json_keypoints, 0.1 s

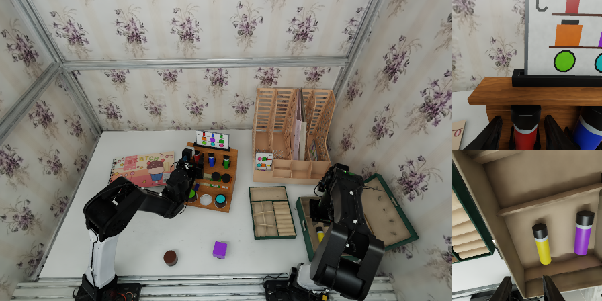R 191 -402 105, -7 -3 -100, -22 -97 5, 30. L 466 37 145, 98 -22 0, -22 -98 1, 45. Camera -127 -76 873, 65 -1 -76, -2 -100 0
{"right": {"points": [198.8, -398.2, 224.2, 196.5, -377.4, 103.4, 185.2, -426.4, 105.7]}, "left": {"points": [348.8, 63.2, 145.2, 458.7, 5.2, 145.4, 473.0, 68.6, 144.8]}}

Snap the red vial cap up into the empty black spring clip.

{"right": {"points": [212.3, -354.1, 246.4, 226.0, -350.6, 125.1, 200.0, -387.7, 129.6]}, "left": {"points": [340.7, 64.5, 148.3, 450.7, 6.3, 149.3, 465.0, 70.8, 148.4]}}
